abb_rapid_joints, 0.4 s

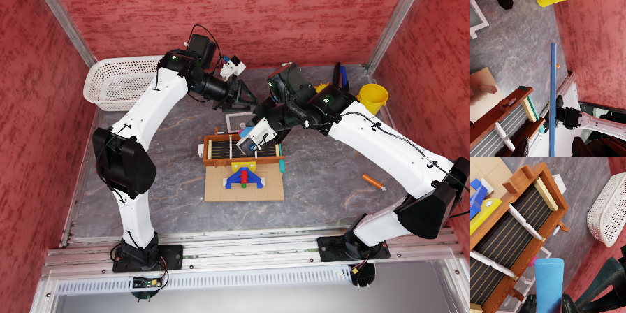R joints 41 86 87 -51 -11 -94, 279 -19 254, 35 55 -76, 52 56 65, 18. L joints -26 113 114 -61 53 -21, 348 -16 263, -9 -85 -52, -28 -48 83, 35. Camera -133 34 831, 49 0 -87, -5 -100 -2
T_ROB_R: MoveAbsJ [40.8,85.6,86.5,-50.5,-11.3,-94.2], vmax, fine, tool0;
T_ROB_R: g_MoveTo 18.2;
T_ROB_L: MoveAbsJ [-25.6,113.1,113.6,-61.4,53.3,-21.4], vmax, fine, tool0;
T_ROB_L: g_MoveTo 34.9;

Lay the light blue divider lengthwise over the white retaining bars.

T_ROB_R: MoveAbsJ [40.8,85.6,86.5,-50.7,-11.3,-94.0], vmax, fine, tool0;
T_ROB_R: g_MoveTo 0.0;
T_ROB_L: MoveAbsJ [-28.1,112.4,110.0,-55.6,52.0,-24.7], vmax, fine, tool0;
T_ROB_L: g_MoveTo 35.6;
